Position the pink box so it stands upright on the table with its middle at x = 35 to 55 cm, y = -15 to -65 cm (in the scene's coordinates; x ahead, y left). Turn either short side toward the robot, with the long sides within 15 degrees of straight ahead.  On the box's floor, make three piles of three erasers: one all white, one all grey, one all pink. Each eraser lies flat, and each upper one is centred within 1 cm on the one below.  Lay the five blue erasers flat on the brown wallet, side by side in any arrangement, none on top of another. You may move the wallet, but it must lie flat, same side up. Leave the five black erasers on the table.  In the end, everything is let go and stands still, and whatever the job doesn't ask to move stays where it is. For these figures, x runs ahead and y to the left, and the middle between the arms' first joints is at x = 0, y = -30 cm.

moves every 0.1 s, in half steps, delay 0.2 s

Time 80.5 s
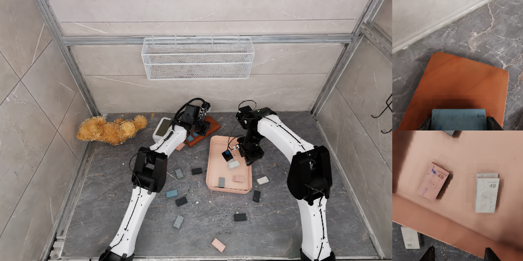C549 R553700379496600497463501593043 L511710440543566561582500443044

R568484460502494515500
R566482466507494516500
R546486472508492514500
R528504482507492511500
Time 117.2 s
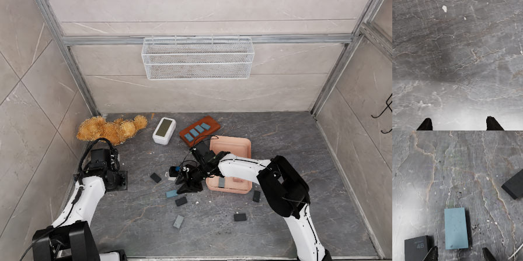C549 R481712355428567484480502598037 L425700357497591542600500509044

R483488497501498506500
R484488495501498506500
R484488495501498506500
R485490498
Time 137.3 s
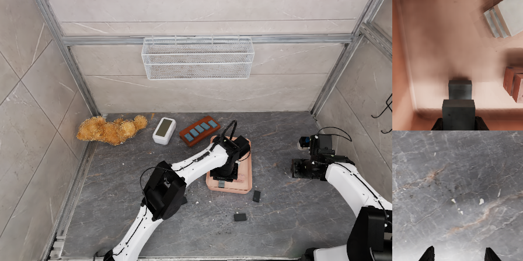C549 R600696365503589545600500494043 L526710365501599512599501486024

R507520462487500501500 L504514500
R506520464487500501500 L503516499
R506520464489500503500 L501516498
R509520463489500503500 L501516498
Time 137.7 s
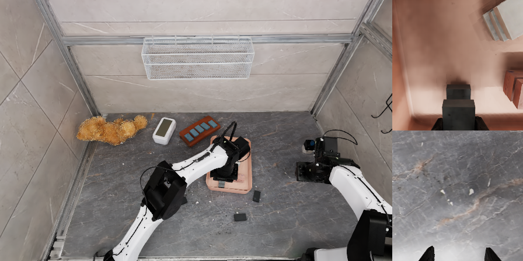C549 R603697362504590543600499492044 L526711366501599513599500486024

R508518465489500503500 L499518497
R505518465489500503500 L501518498
R500518469491500504500 L501516498
R496518472491498504500 L501512498
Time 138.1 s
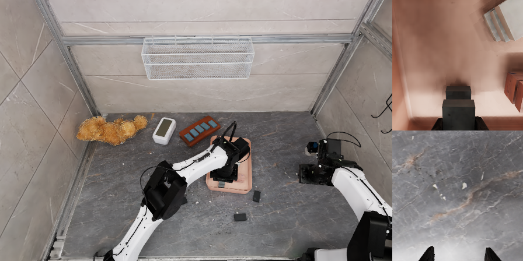C549 R606697360505591542600499490044 L526712366501599513599500486024

R494516475491498504500 L499514497
R493514477491498504500 L499512497
R493514477491498504500 L499512497
R495514478491498504500 L499510497
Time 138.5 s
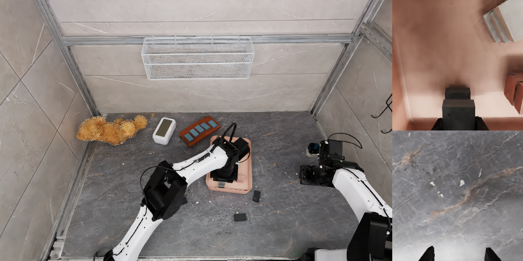C549 R606698359506591542599498490044 L526712366502599513599500486024

R496512481493498503500 L501508498
R497508486
R497504493
hold
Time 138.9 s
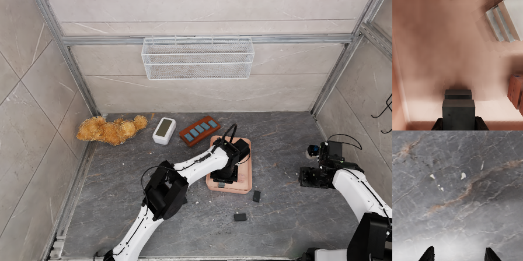C549 R606699357504592539600499490044 L526714366501599513599501486024

hold
hold
L500500500500498500522
L500502500498498499522
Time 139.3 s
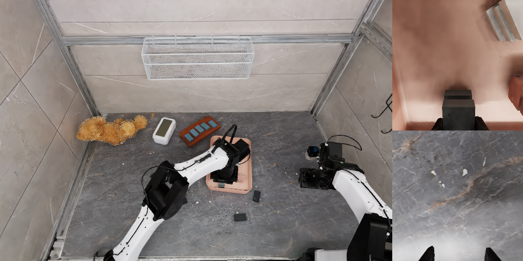C549 R605700356504592538600500491044 L526714366500599513599501486024

L500502500498498499516
hold
L502484501502500497500
L505468503504500493500
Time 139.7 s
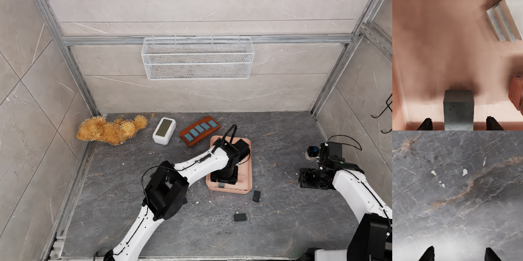C549 R605700356504592538600500491044 L526714366500599513599502486044

L505438503505500492500
L503410502506500490500
L494392506505496492500
L480384506504492493500
L451398507499484494500
L426416508495476497500
L406438514492470497500
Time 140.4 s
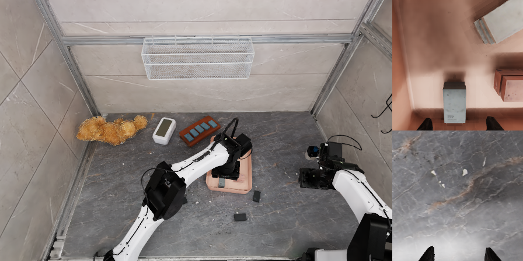C549 R605700356504592538600500491044 L527706367502599514599500487044

L399454514492466497500
L409466506490470496500
L414470505492470495500
L418470507493470493500
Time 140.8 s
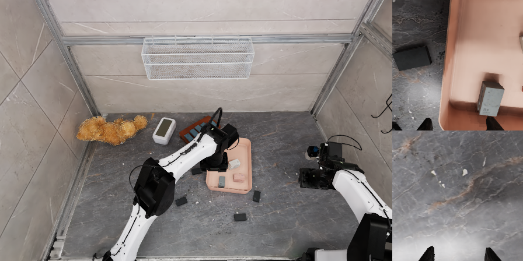C549 R605700356504592538600500491044 L513701371498599511600502502044

L421468509493470493500
L420474511494470491500
L420482511494470491500
L440482502494476491500
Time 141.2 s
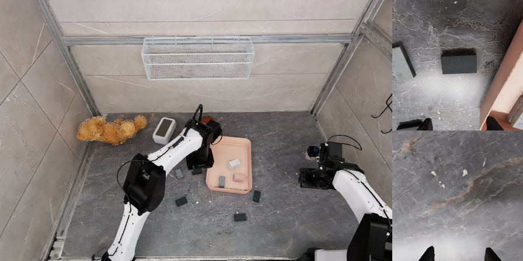C549 R605699356504592539600500491044 L500702373496600505598503517044

L452492505496480491500
L462500504499482490500
L463508503499484490500
L470504507502486489500
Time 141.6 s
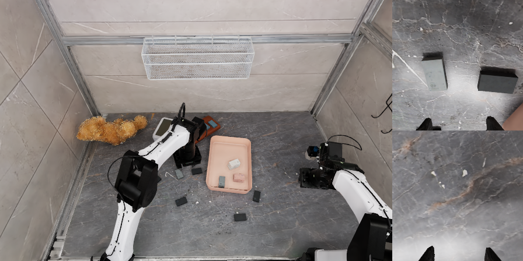C549 R605699356504592539600500491044 L489705375495600499595505530044

L479490511506488490500
L489486510506492490500
L493484507506494490500
L494484506505494492500
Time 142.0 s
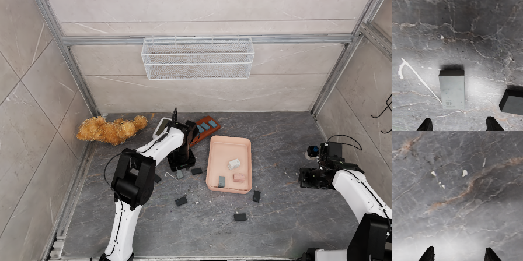C549 R605699356504592539600500491044 L483711375496600496593506536044

L491486504505494492500
L491488504505494492500
L492488502504494493500
L492486505504494493500
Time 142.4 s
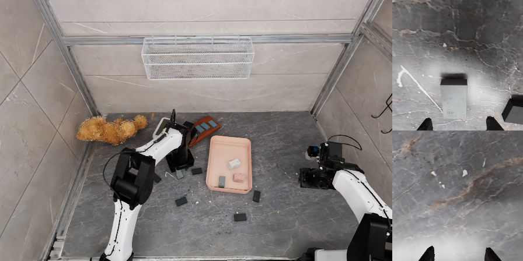C549 R605699356504592539600500491044 L482713376497600496593505537044

L494482506505494492500
L496480502504496493500
L497478501504496493500
L500474500504496493500
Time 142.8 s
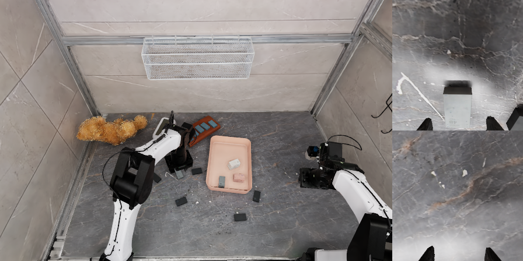C549 R605699356504592539600500491044 L481715376497600496592504539044

L500476500504498493500
L499476497503498495500
L498476499503498495500
L499478502
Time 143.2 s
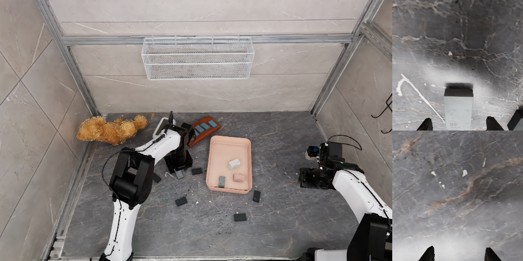C549 R605699356504592539600500491044 L481715376498600497592503539044

L500488500
hold
L500502496
L499502497
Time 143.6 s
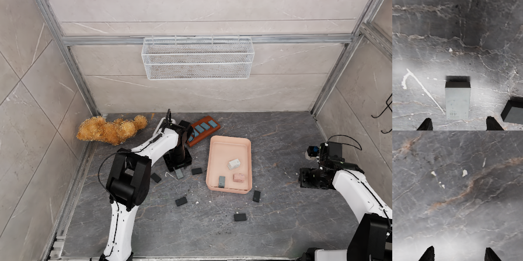C549 R605699356504592539600500491044 L481712377500600499592500540044

L499502497
L499502497
hold
hold
hold
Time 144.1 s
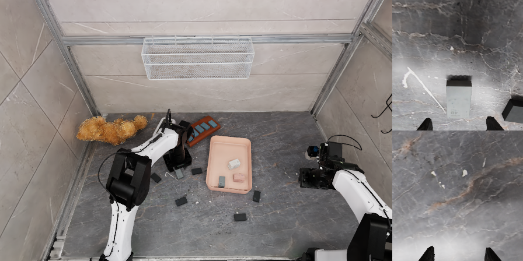C549 R605699356504592539600500491044 L481712376500600498592501540044

hold
L500514500500502500500
L499522502500504500500
L497528501500506500500
L499530502500506500500
L499532502500506500500
L500532504
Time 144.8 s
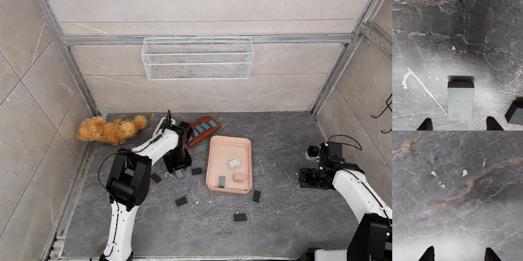C549 R605699356504592539600500491044 L481713376500600498592501540044

L500536504
L500534504
L499532502
L499530502
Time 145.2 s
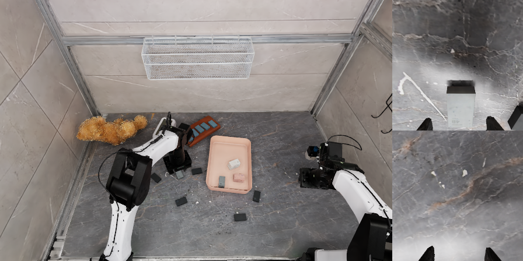C549 R605699356504592539600500491044 L481715376500600499592500539044

L497528501
L499526502
L498526499
L498526499
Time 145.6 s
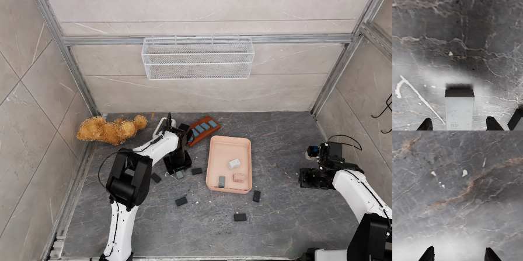C549 R605699356504592539600500491044 L481715376501600499592500539044

L498524499
L498516499
L497506501
hold
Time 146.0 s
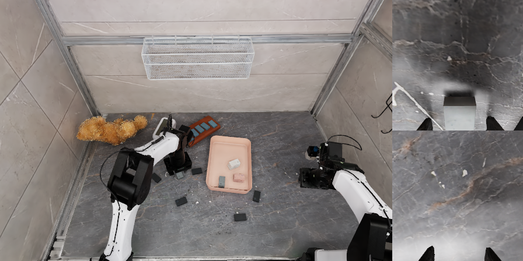C549 R605699356504592539600500491044 L481718376500600498592501538044

hold
hold
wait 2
L500498500500500500467
L500500500500500500467
